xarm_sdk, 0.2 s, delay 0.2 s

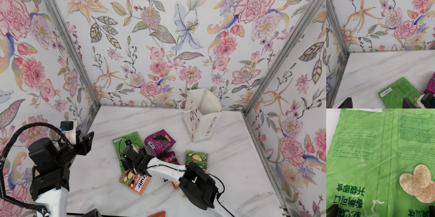R 335 215 20, 56 40 -73, 58 -81 0, 94. L 298 376 299, 96 -8 -28, -8 -100 1, 58. Camera -44 23 834, 69 3 -72, 5 -100 0
right.set_servo_cartesian([334.7, 215.1, 20.2, 180.0, -43.3, 35.7])
right.set_gripper_position(850)
left.set_servo_cartesian([297.8, 375.7, 299.5, 178.7, -73.7, -3.5])
left.set_gripper_position(527)

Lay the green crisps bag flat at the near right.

right.set_servo_cartesian([337.7, 217.3, 9.9, 179.6, -43.9, 37.1])
right.set_gripper_position(805)
left.set_servo_cartesian([297.8, 375.4, 299.5, 178.7, -73.7, -3.5])
left.set_gripper_position(517)
